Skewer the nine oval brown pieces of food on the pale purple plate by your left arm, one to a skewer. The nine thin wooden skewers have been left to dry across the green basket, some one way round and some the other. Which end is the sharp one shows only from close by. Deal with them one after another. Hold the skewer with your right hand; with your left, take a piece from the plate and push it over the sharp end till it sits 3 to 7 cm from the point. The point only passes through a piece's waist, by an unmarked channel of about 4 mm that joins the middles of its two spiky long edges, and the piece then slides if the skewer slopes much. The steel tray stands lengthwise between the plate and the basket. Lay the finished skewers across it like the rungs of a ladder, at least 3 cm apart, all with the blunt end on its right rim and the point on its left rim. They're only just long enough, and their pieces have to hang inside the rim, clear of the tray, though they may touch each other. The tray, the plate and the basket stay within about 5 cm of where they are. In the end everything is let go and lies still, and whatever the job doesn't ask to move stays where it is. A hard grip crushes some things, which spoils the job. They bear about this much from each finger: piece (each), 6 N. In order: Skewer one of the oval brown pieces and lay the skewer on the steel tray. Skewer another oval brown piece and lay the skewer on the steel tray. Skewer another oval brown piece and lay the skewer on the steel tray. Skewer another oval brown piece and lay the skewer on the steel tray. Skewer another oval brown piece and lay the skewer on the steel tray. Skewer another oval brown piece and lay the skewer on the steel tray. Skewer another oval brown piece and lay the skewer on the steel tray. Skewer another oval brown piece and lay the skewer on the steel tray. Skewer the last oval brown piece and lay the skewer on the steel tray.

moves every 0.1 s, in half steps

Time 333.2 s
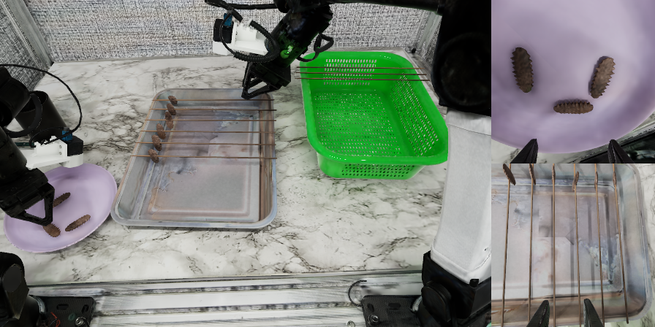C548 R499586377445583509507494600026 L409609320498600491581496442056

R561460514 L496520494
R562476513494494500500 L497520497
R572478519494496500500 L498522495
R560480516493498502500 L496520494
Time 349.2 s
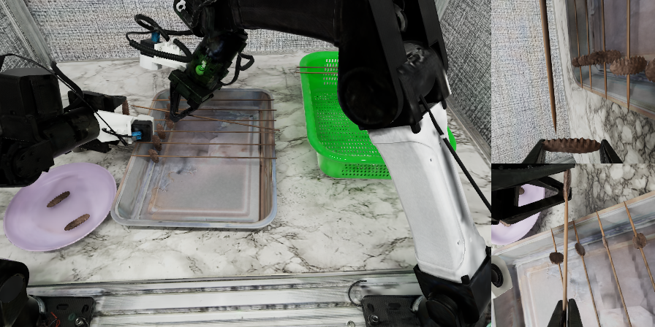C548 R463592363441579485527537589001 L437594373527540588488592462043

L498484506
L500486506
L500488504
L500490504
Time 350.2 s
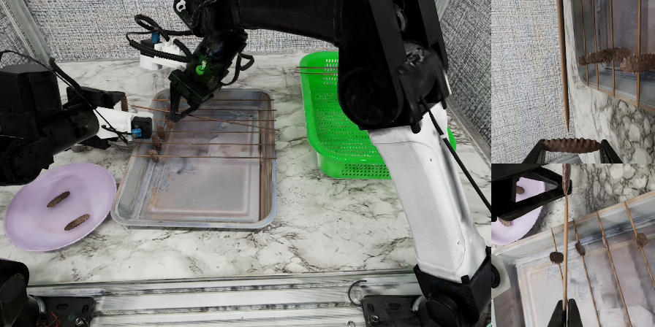C548 R463592363441579485527537589001 L437592373527538589487593464043

L510500497
L510500497
L508502497
L508502497
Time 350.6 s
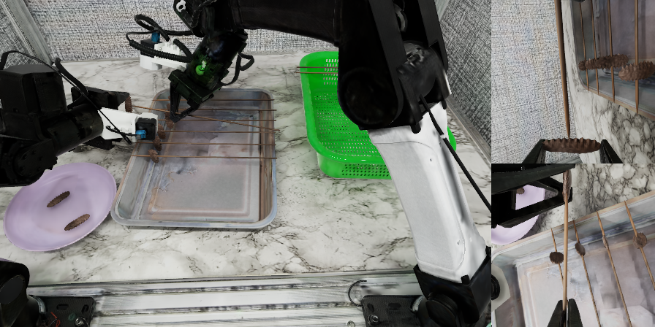C548 R463592363441579485527537589001 L439592373527538589486593465043

L510500497
L510500495
L513500494
L512500496
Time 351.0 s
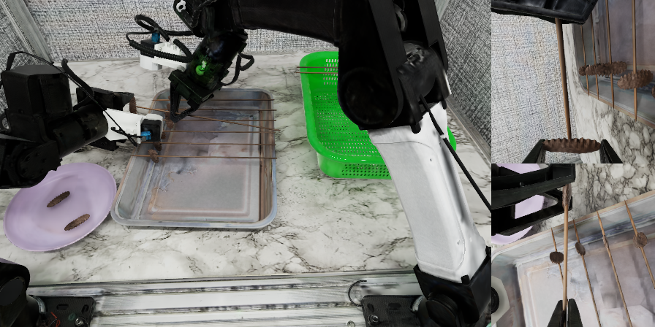C548 R463592363441579485527537589001 L441591372527538588485593465043

L508502497
L507502498
L509502499
L509502499
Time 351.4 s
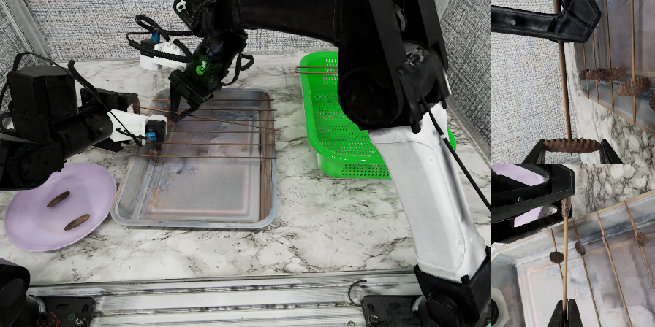C548 R463592363441580485527537589001 L443591372527538589485593465043

L511502500
L513504501
L511504500
L513504501
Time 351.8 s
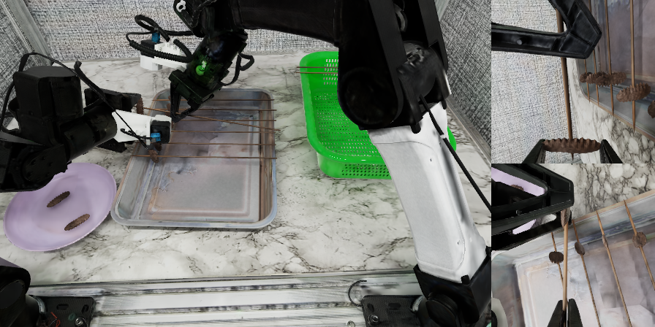C548 R463592363441580485528537589001 L445591371526537589485593465043

L515504499
L515504501
L517504500
L517504500
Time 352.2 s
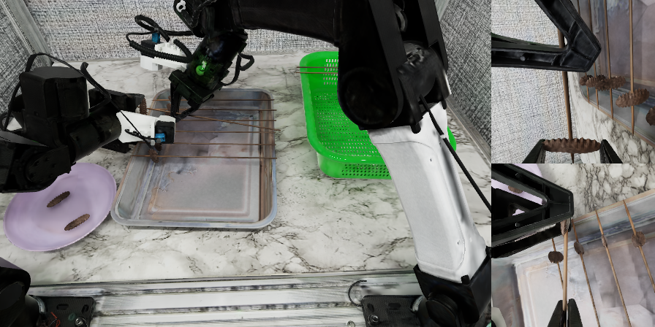C548 R464593363442580486528536589001 L447591371526538589485593465043

L515504499
L516502497
L516502497
L513502499
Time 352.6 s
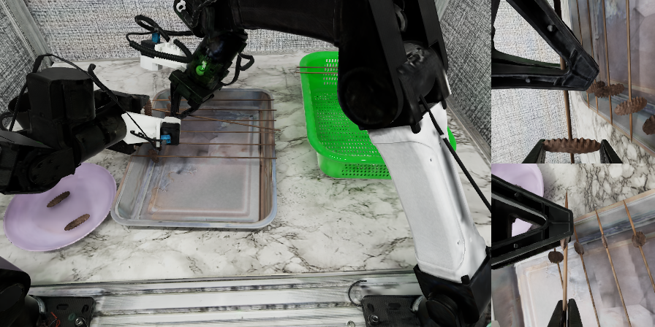C548 R463593363442580486528536589001 L449591370526538589485593465043

L512502496
L512504496
L512504496
L507504498
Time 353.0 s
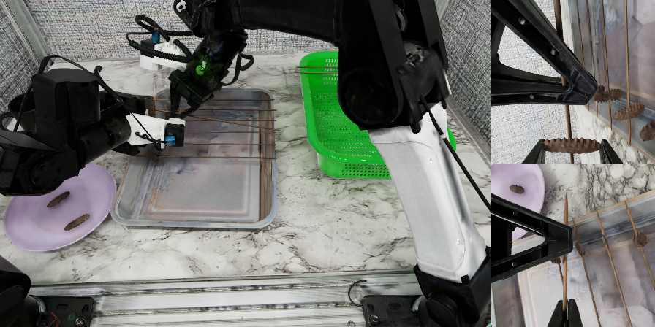C548 R463592363441580485527537589001 L451591369527537589485593465043

L502504501
L501504503
L501504503
L501504503
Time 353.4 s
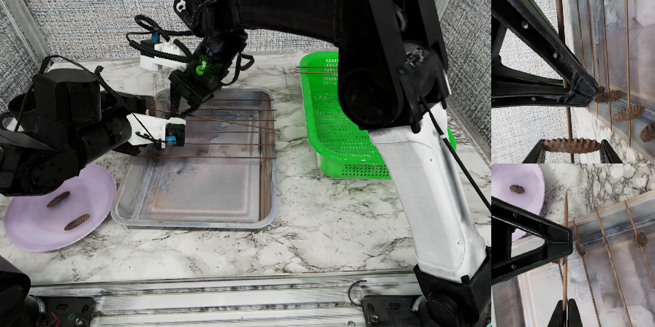C548 R463592363441580485527537589001 L452591369527537589486593465043

L502504501
L502504501
hold
hold
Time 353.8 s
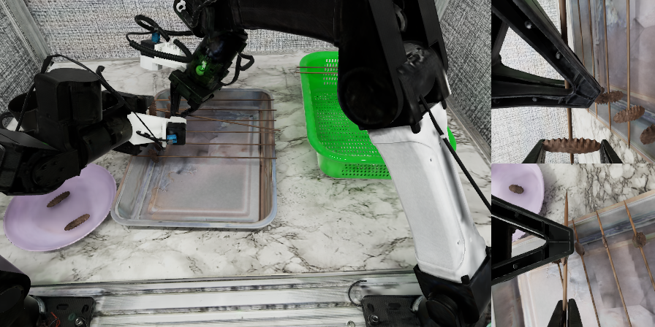C548 R463593363441580485528536589001 L452591369526538589487593465043

hold
hold
hold
L498502499500500500525
L498502499500500500525
